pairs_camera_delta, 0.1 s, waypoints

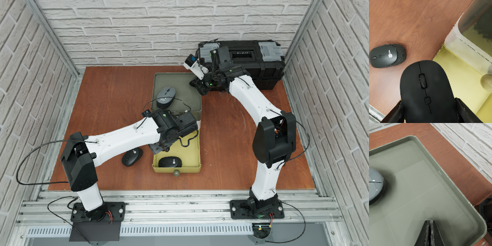R 34 -164 894, -62 -2 79, 53 -75 40, 0. L -95 67 847, -24 15 96, 80 -53 28, 62. Camera 908, -2 -51 -86

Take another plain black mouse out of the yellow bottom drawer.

R: position x=-6 y=+13 z=+6 rotation rx=-2.9 ry=-0.8 rz=-0.9 | L: position x=-97 y=-45 z=+6 rotation rx=+1.6 ry=+14.3 rz=+21.3 grip=-5
